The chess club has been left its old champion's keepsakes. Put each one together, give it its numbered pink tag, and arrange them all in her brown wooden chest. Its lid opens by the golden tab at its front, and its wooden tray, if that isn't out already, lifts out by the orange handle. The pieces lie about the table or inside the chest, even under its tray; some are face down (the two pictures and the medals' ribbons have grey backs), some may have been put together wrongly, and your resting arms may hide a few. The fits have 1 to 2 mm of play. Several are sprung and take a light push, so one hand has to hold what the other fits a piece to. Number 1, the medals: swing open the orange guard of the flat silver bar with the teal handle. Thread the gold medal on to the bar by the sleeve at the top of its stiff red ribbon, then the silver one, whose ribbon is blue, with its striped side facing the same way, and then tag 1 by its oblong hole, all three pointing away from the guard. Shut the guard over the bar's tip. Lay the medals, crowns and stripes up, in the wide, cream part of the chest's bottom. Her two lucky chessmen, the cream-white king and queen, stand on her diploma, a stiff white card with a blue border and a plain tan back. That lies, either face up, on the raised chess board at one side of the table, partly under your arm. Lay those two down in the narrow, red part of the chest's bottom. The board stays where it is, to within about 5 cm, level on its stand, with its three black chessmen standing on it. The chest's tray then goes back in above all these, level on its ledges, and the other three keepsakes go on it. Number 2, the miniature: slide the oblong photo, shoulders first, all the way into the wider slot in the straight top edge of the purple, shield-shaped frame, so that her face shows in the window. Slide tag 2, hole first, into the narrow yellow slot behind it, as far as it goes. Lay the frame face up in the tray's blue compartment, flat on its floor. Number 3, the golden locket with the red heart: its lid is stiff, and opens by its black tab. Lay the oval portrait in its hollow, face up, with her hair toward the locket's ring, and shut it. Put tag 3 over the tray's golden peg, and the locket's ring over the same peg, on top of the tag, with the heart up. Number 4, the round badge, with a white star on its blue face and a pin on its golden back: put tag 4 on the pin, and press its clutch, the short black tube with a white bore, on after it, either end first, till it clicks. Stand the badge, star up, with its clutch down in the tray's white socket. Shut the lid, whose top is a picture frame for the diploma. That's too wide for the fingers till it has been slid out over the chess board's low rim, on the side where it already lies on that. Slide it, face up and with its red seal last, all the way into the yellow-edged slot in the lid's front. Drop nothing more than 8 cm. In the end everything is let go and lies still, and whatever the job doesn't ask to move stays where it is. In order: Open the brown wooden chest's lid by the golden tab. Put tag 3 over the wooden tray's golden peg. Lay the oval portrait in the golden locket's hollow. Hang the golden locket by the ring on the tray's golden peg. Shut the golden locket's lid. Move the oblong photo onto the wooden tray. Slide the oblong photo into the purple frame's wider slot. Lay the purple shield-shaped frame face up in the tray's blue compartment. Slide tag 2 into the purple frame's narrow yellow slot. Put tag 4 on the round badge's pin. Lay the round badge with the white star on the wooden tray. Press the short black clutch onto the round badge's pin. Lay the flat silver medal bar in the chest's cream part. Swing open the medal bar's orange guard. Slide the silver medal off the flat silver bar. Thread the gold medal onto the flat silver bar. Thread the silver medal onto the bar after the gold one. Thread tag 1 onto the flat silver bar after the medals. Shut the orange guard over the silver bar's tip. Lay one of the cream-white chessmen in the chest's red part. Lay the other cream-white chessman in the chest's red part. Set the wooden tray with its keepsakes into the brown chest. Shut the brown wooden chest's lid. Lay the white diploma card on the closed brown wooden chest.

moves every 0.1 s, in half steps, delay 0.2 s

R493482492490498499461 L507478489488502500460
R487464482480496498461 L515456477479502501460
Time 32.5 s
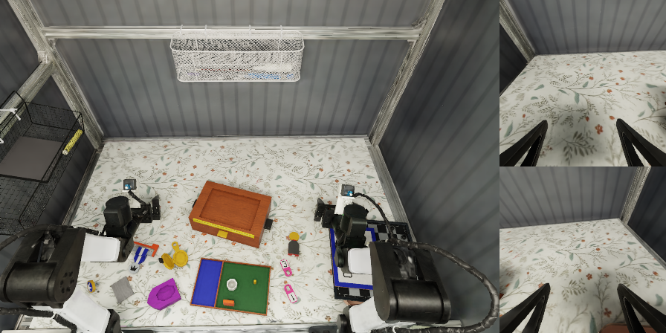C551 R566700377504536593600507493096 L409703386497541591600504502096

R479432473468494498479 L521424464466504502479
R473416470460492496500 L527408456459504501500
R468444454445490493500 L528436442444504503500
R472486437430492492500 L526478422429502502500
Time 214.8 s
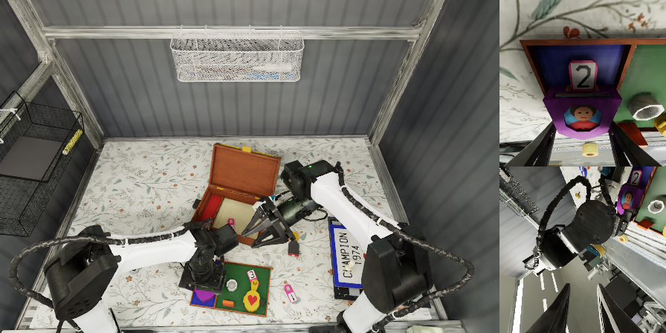C551 R496660324415533458549579463040 L466718314497599484599500485070

L502496499
L502496499
R495516526507500491500 L502484499
R491530552512498481500 L500472500
R487544573517498474500 L498460501
R487552580518496468500 L497448502
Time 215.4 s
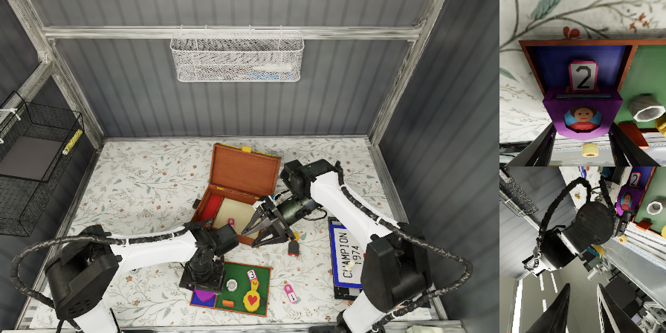C551 R496661327417536458551578465040 L466718314497599484599501485070

R489556576517498466500 L498442504501498497500
R491556575518498464500 L488448503502486499500
R491560571517496462500 L475458501501474502500
R489556564518496464500 L472466500502468503500
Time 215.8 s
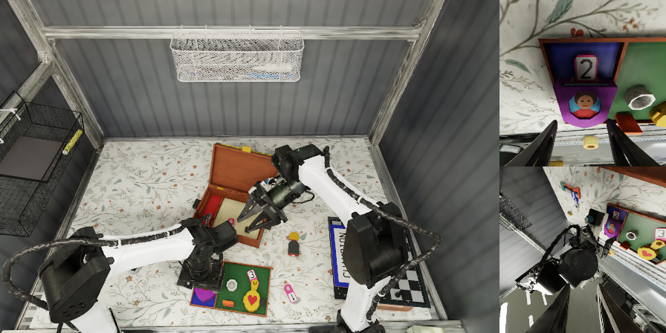C551 R493668341424551461563573473040 L465713314497599484599501486070

R490560562517498462500 L462470499501462506500
R492562561518498459500 L453476495501458509500
R493554551516498465500 L456480493501462509500
R491560552519498461500 L452480494502458508500
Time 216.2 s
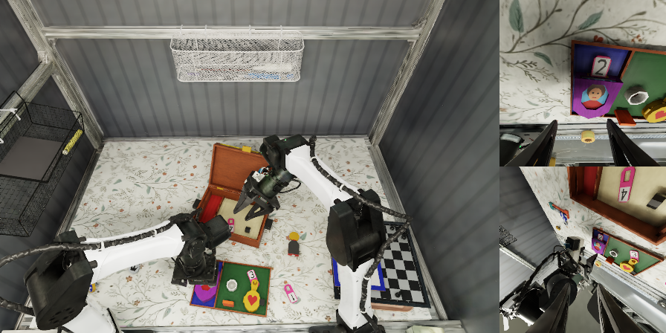C551 R491676352435567465575564483040 L460709315498599486600502501070

R490566550520500456500 L450480495502452508500
R493552539516500465500 L457484495501462506500
R494556534519500461500 L456482496501460509500
R496562533521502457500 L453482495501456509500
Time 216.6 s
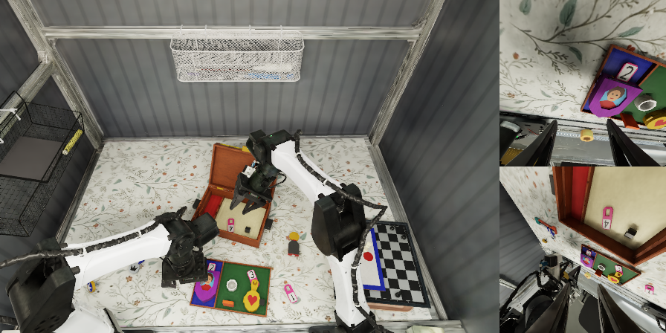C551 R488685360448580471585552492040 L453706316498599487598505522070

R488570535527500451500 L443480494502448511500
R483576531529500450500 L438480493502444511500
R486578524530500449500 L437480491502444511500
R490576522533502450500 L437484491502444511500
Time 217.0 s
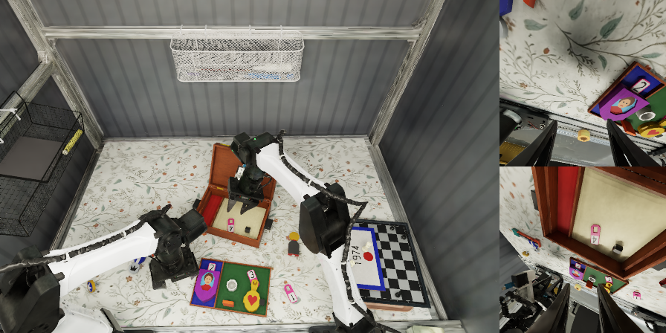C551 R485694363467592478594534500040 L446704316497599488590508543070

R491572519538502450500 L437486491502444511500
R490572518538504450500 L437486491500444512500
R497552518530506464500 L437488491501444513500
R504534519521508476500 L438490490501444513500
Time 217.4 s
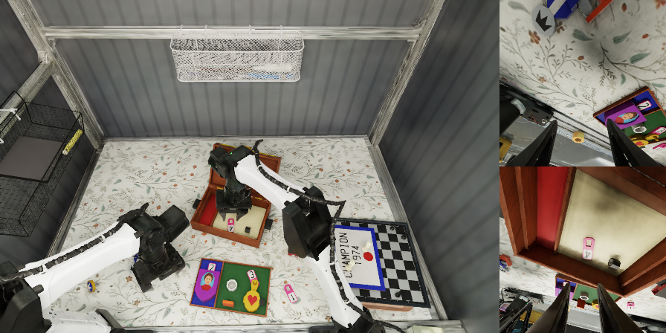C551 R482705362490599490599511508040 L437702317497599490575509566070

R511514522513510487500 L437490488500446512500
R513506522509510492500 L437492488500446512500
R510506517509508495500 L437494488500446512500
R507504517507508496500 L439496487500446512500
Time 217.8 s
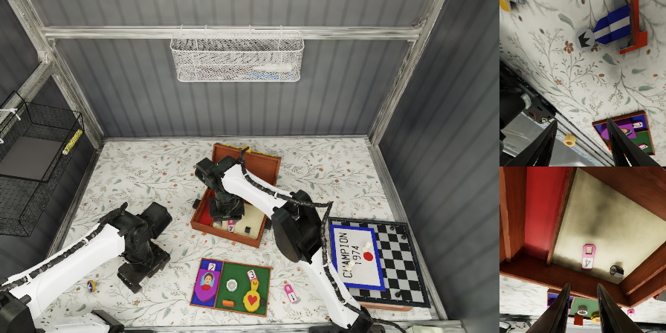C551 R481708362499600496600502509040 L427701317495599491553511584070

R505506513505506497500 L440496489500446512500
R504504507503504498500 L440498489500446512500
R502504503 L440500489500448512500
R502504499 L442502488502448511500
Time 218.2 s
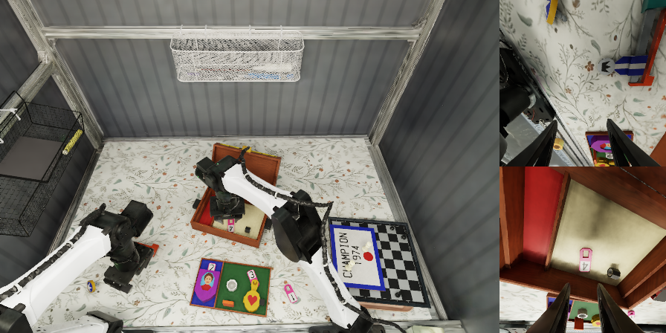C551 R482708364500600499600500506040 L418701318493599491527511596070

R501504497 L443502490502448511500
R502504496 L444502491502448511500
R502504496 L443504494502448511500
R502504496 L444506496503448510500
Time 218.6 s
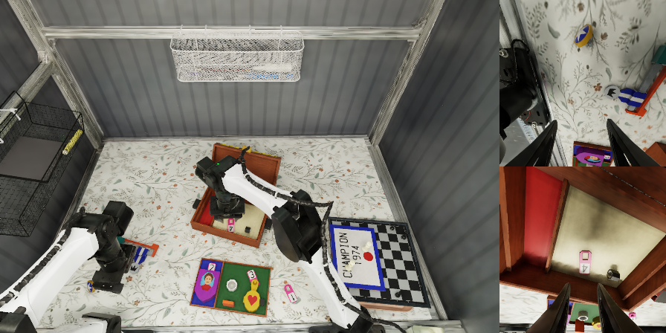C551 R482709365500600500600500506040 L408702317491599490499510599070

R502502496 L445508498503448510500
L444510500504448511500
L444512500504450511500
L445514502504450511500
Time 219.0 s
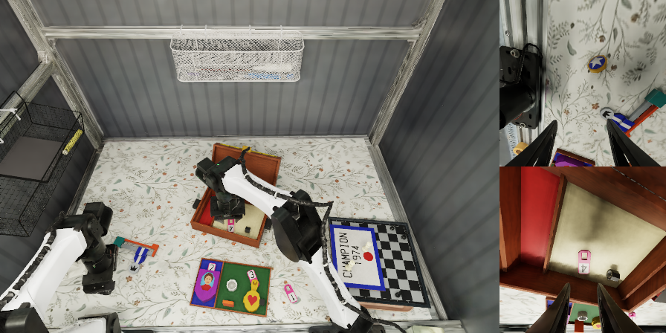C551 R482709364501600499600499506040 L399703316490599488471508595070

L448514503503452510500
L454512504505458509500
L461510505504464507500
L474506504503476505500
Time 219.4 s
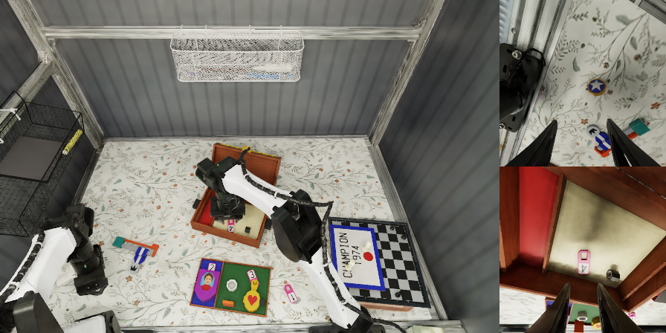C551 R482710364501600499600499506040 L390705316488598487448505585070

L480504502503480505500
L482504501503482505500
L479504501500480504500
L479506501500480504500
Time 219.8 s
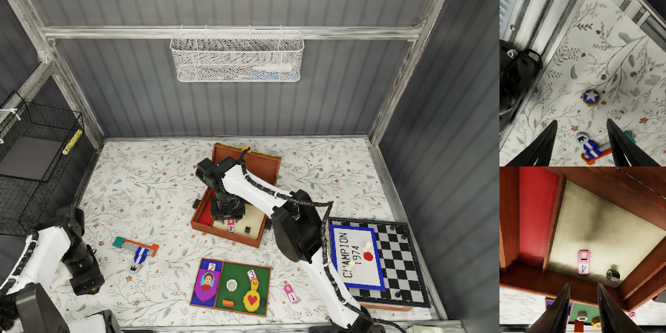C551 R482710364501600499600499506040 L387706317488598487438502579070

L479506501500480504500
L479502503503480505500
L485500502502486503500
L492500502501490502500
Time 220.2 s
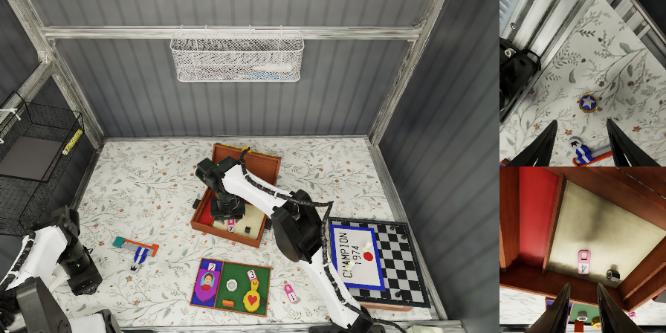C551 R482710364501600499600499506040 L384707316487598486431501573070

L495498503
L497498502
L497498502
L497498502
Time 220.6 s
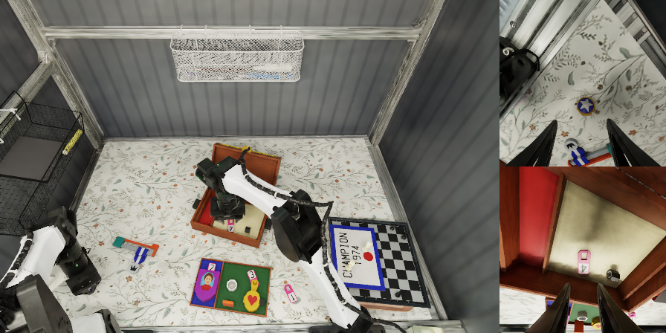C551 R482710364501600499600499506040 L383707316487598486429501571070

L497498502
L497496502
L498496504
L498496504
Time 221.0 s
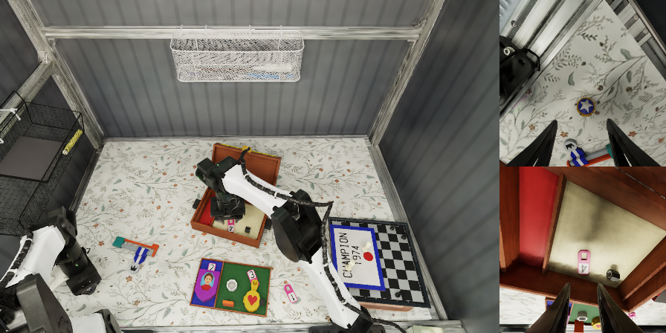C551 R482710364501600499600499506040 L383707316488598486428501570070

L499496503
hold
hold
hold
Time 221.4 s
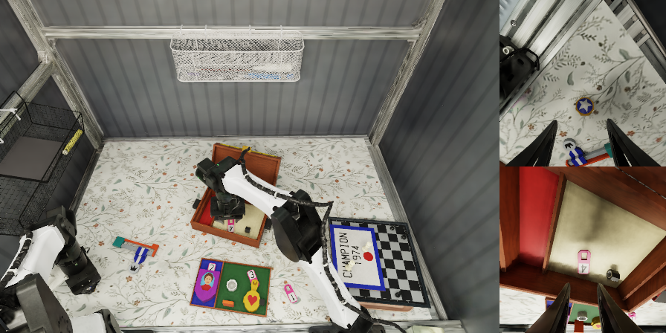C551 R482710364501600499600499506040 L383707317487598486428500569070

R499514503500502500500 L496512500502504503483
R500530504502504499500 L489524502503506505483
R501542506 L489534502503506505491
R500546507503504501500 L492536498502506503500
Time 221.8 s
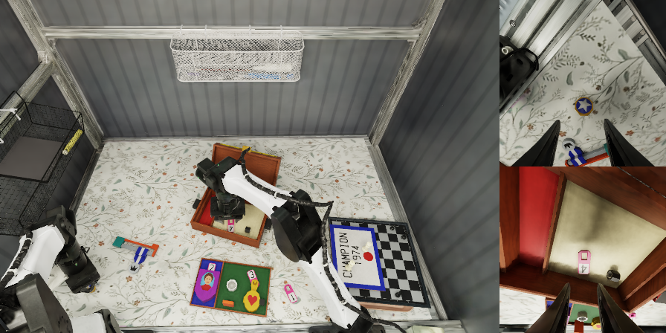C551 R482711364501600499600499506040 L382707317486598487428499570053

R497534511505504501500 L496530498
R494528510505504501500 L496528498
R494524510505504501500 L500530496
R496518509 L501526495
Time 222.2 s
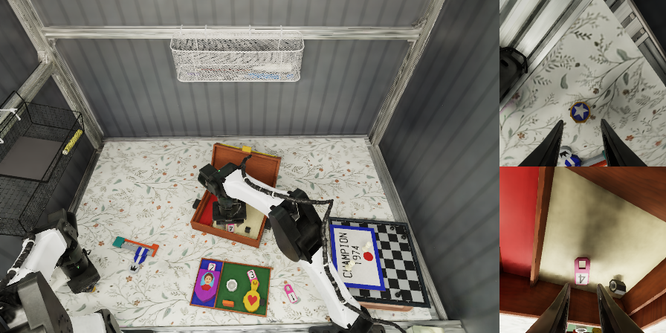C551 R483716364501600499600499505040 L381711318484598489429496570053

R499518505 L501526495
R499518505 L501526495
R500520504 L502526492
R500516504 L502526492
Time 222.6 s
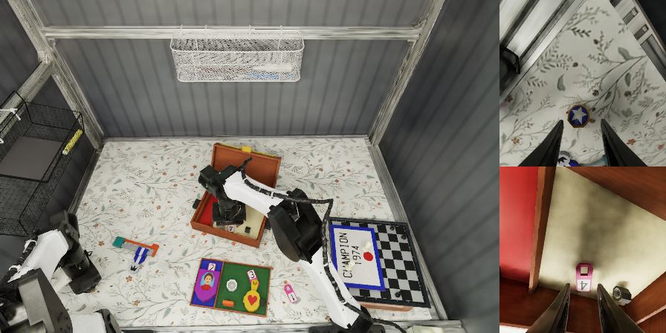C551 R482718365500600500600500505040 L380713318484598489429496570053

R502512503 L501526495
R502510503 L503526494
R502510503 L504522491
R503510501 L504516491
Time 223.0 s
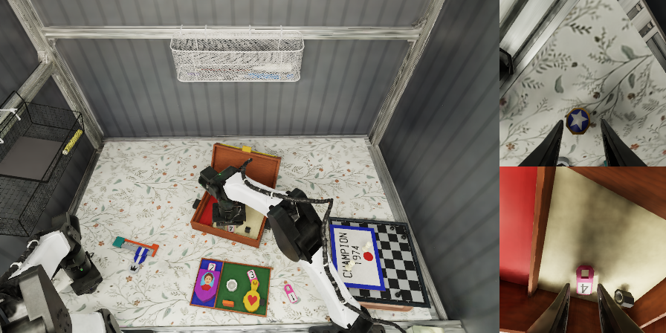C551 R482719365499600501600501505040 L380716318484598489429496570053

R503510501 L502512492
R503510501 L504512491
R503510501 L504512491
R503510501 L504510491
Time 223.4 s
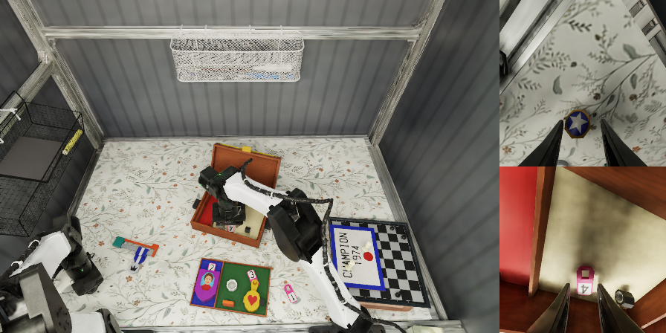C551 R482719365499600501600501504040 L380717318484598490429496570053

R502510499 L501506495
R502510499
R501508497
R501506497
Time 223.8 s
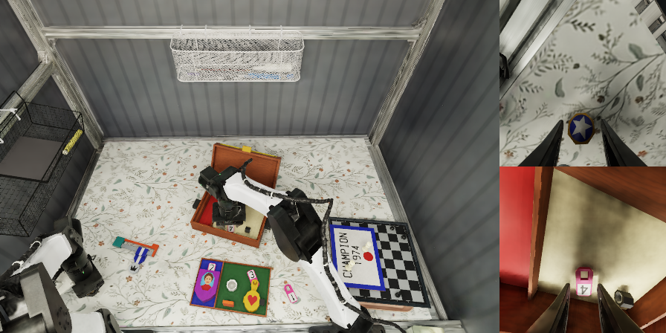C551 R482719365500600502600500503040 L381718317484598489430497571053

hold
hold
hold
R499502498499500498461 L500500500500498500460
R500502500499500498461 L500500500500498500460
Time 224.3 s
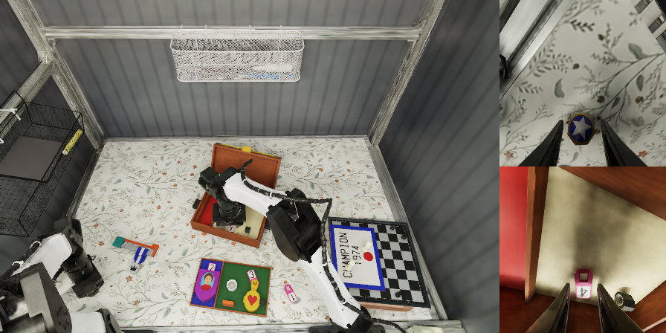C551 R483720365500600501600500503040 L381718317484598489430497572053

R502502499499500498480 L500500500500498500466
R503500501499500498480 L500500500500498500468
R502502499499500498480 L500498500500500500468
L500498500500500500468
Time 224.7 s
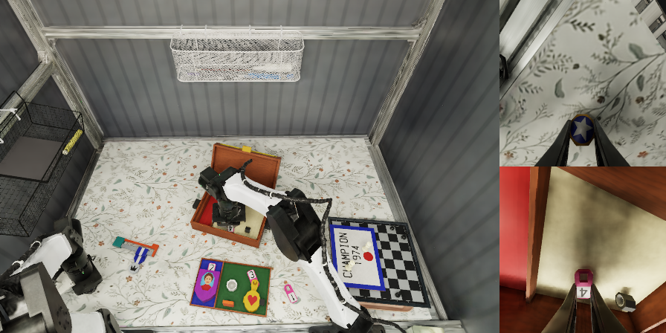C551 R482720365500600501600500503021 L381718317484598489430497572033

hold
hold
hold
hold
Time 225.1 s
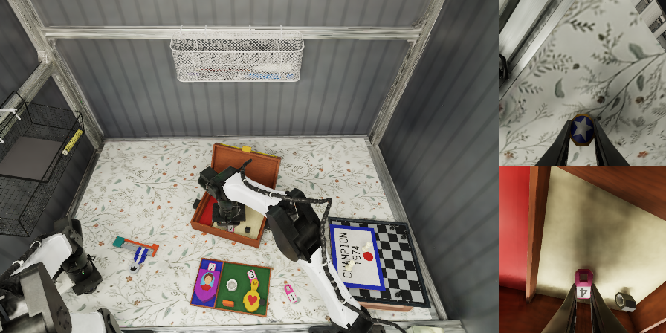C551 R482720365500600501600500503021 L381718317484598489430497572033

R502486499 L500484500
R502470499 L500466500
R502448499501496502490 L522452513500514500490
R498426501507492508490 L538440529503528501490
R493410504518482515490 L563446528503536489490
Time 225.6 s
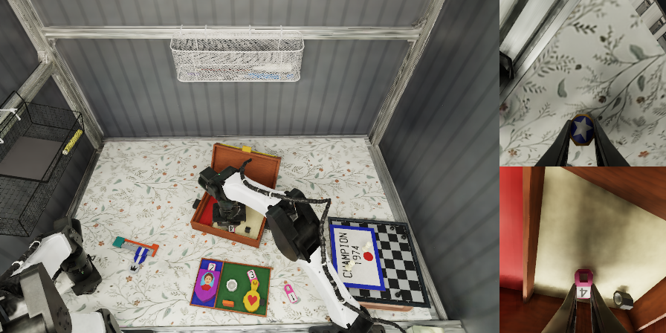C551 R483719365503600500600497503021 L381715317484598488430498572033

R491394505527470521490 L575454516502534476490
R489376504535462528490 L583462507501528462490
R480368509541458534490 L593464503501530455490
R476376507542456536490 L599464506502532452490
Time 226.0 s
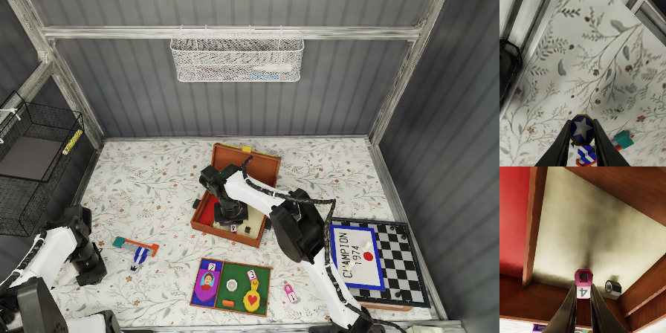C551 R486713363501600503599499511021 L390709321488599492444500583033

R473386502544454535490 L605462508504534449490
R471394494544454535490 L606460507503532447490
R467396487545452536490 L606460507505532446490
R464394479546452538490 L608458506503532447490
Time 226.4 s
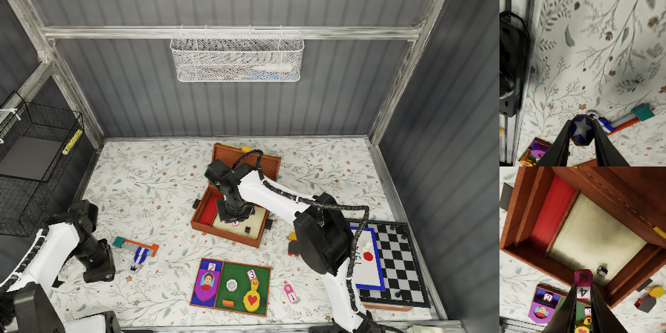C551 R487701361489598516595506530021 L402705322507599492458510590033

R463394473544452539490 L607460504503532447490
R461396462545452541490 L607458504502532445490
R459400454543452542490 L607458504502532445490
R460406440543452542490 L606456507504532444490
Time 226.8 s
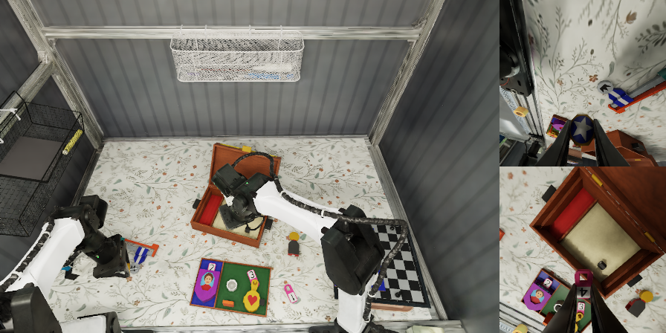C551 R487693356475593526587509549021 L416700323527596491476516596033

R459406434544452543490 L608454506504532444490
R460410428544452543490 L605452505504530444490
R459412427544454543490 L603452504502528445490
R459420450537464539490 L581458503501520455490
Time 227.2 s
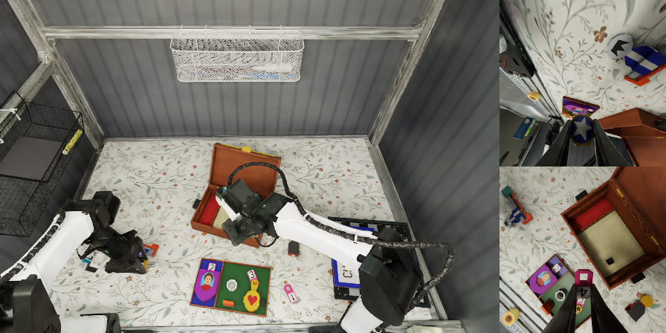C551 R486688343460586532574509567021 L429697324545588485496519598033

R461424446535466540490 L578458503502520457490
R463426441535466540490 L581456503503520454490
R469432439533468536490 L574458503503518459490
R468424435534466538490 L576456506502518457490
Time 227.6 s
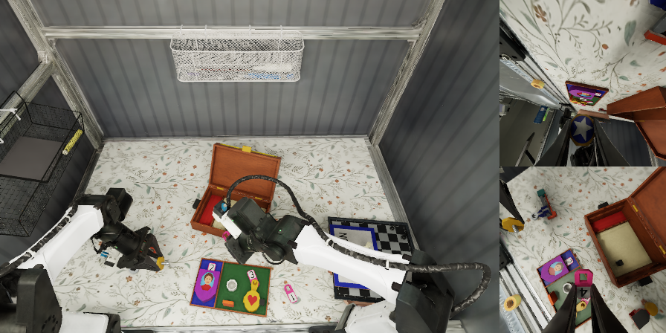C551 R485685333448579534562507578021 L439693324557580480510518598033

R468422435535468540490 L579454507503520454490
R473428439533470536490 L575456509502518457490
R474432464527480533490 L581454508503520454490
R475436494520490530490 L588450508504522449490
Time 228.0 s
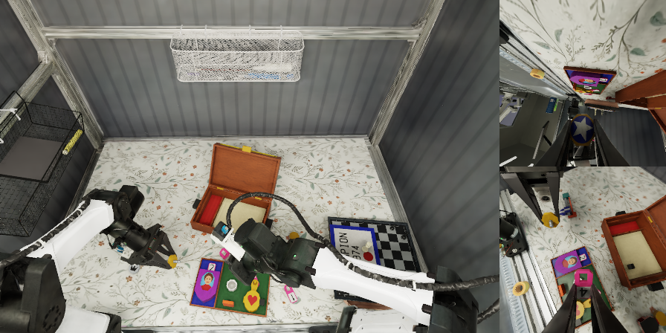C551 R484683320437571532548503588021 L448690324566570472523516596033

R477442504515494526490 L573454510504518456490
R480448502514494524490 L571454509504516456490
R480448502513494522490 L566454510505514457490
R480448502513494522490 L568454509503514459490
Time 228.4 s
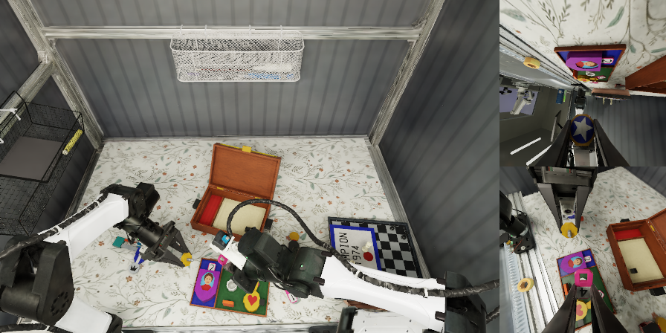C551 R483681319435568532546501589021 L457688325572560465535512593033

R482452501511496522490 L557458506502512464490
R476468503508496518490 L539464507502506471490
R473488505505496513490 L526468505503502477490
R474504506501498506490 L521472504500500481490
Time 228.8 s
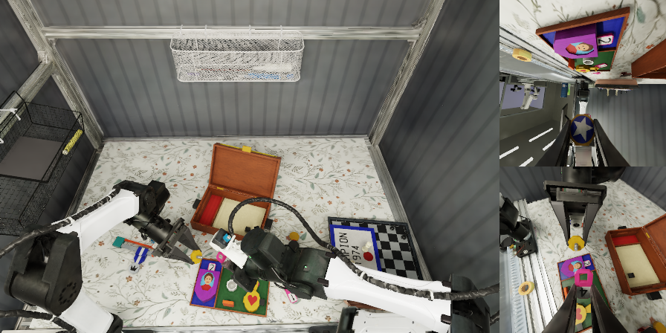C551 R482676320429562535544500590021 L464685325575553461543506590033

R476512507 L520472502500500484490
R478516506 L520474502500498484490
R478514506 L520474502500498484490
R478514506 L518476503499498487490
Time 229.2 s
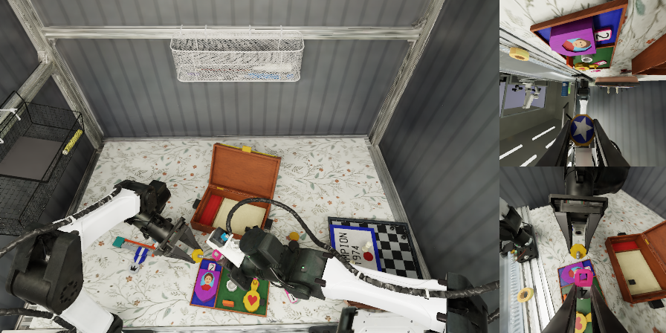C551 R479677321428560535544500590021 L464685325576551461543505590033

R481514504 L511482503500500488490
R485510502 L506486503500500493490
R488506500 L503494501
R492506498
